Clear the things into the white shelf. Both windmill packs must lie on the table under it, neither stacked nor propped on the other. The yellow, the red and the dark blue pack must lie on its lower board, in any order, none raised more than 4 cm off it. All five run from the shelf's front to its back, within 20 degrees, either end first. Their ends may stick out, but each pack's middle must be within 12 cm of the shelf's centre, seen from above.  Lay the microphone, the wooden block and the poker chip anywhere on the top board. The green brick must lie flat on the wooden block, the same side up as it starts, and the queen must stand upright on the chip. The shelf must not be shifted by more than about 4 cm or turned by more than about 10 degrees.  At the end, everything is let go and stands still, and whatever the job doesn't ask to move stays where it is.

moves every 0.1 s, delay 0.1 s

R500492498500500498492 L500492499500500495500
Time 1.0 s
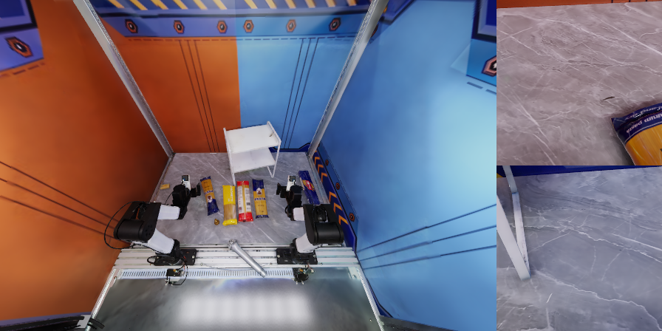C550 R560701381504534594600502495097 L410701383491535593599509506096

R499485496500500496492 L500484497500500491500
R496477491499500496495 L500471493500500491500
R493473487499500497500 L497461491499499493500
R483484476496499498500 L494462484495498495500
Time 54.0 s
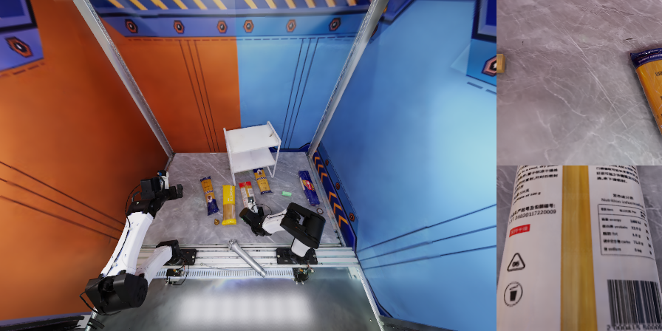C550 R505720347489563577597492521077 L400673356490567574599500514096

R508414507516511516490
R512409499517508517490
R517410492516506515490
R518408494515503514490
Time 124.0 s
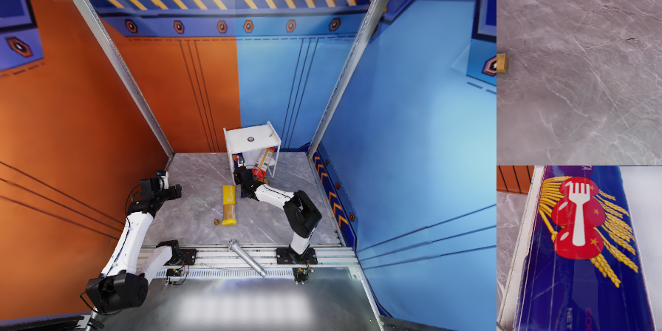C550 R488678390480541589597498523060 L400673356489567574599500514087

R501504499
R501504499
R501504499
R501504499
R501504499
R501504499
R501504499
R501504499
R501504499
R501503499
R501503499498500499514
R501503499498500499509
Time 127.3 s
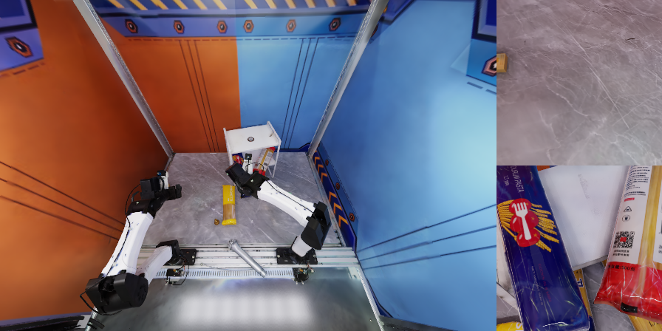C550 R499655372510554584599503486069 L400673356489567574599500514087

R533514500491521494500
R522510496495513495500
R513507494498507495500
R508505497499504496500
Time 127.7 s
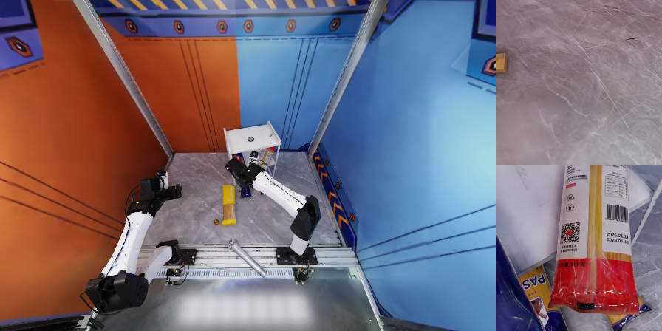C550 R507658374526561575595499468069 L400673356489567574599500514087

R506504499500503496500
R504503500501503496500
R503503500501502497500
R501503500501501497500
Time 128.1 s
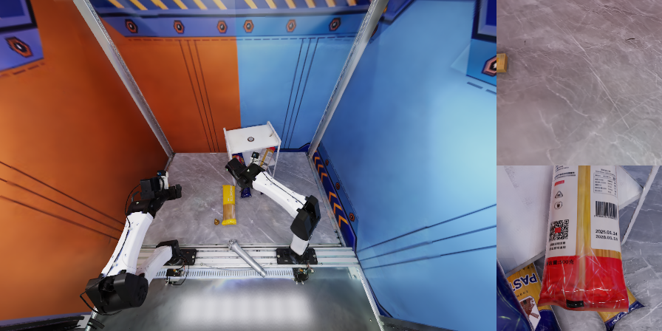C550 R508659373529561574594497465069 L400673356489567574599500514087

R501502500
R501502500
R500503500
R500503500
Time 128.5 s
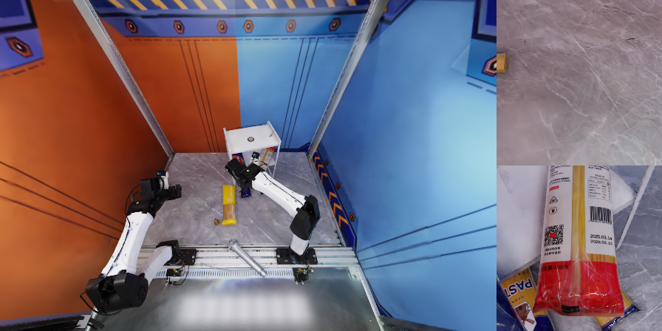C550 R509658374531559574593497464069 L400673356489567574599500514087

R499503500
R500503500
R500502499
R500502500
hold
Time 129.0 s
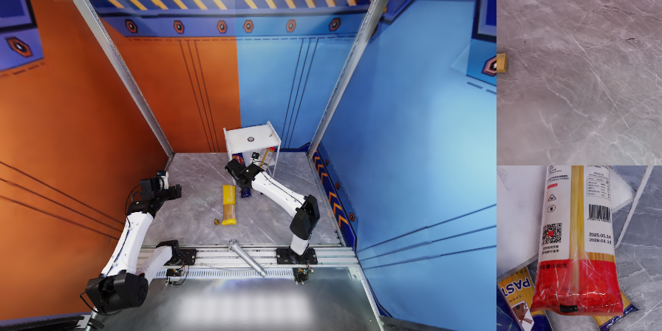C550 R509659373532560574593495464069 L400673356489567574599500514087

hold
hold
R502504508501499501523
R506510515502499500523
R508515522502498500512
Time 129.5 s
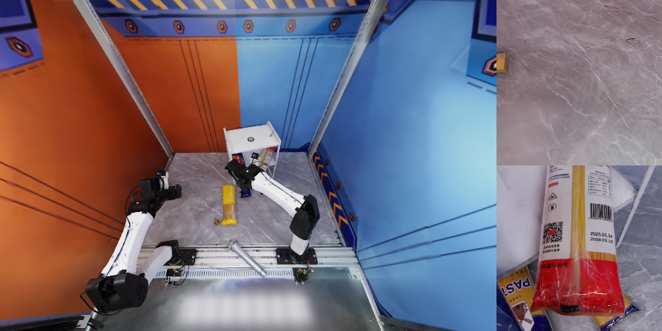C550 R509661374532560574593495464085 L400673356489567574599500514087

R510513528504498501500
R508511531505497502500
R505511531505496503500
R502512531504495504500
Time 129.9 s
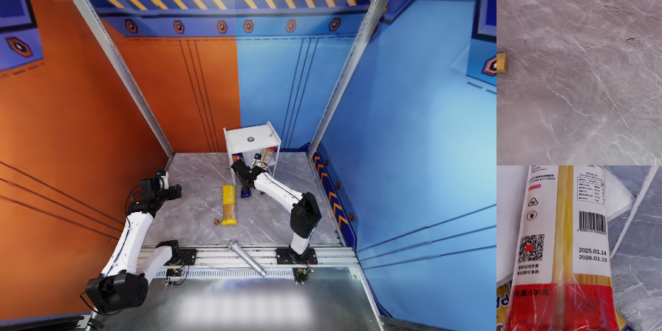C550 R515668381535558574593491463091 L400673356489567574599500514087

R500514531502495505500
R498515528500495505500
R496517525499495505500
R495517519497495505500
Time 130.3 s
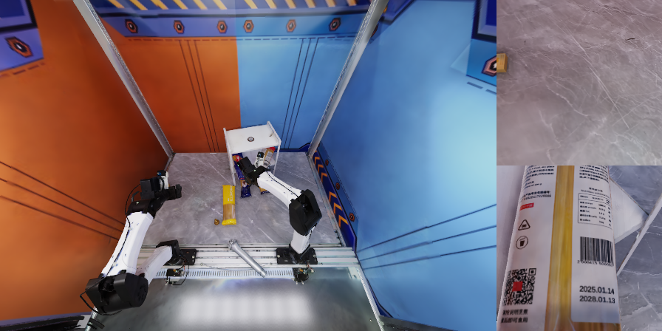C550 R518673389533557575593493464091 L400673356489567574599500514087

R495516516496495505500
R494513512496496505500
R494513509495496505500
R493514506493496504500
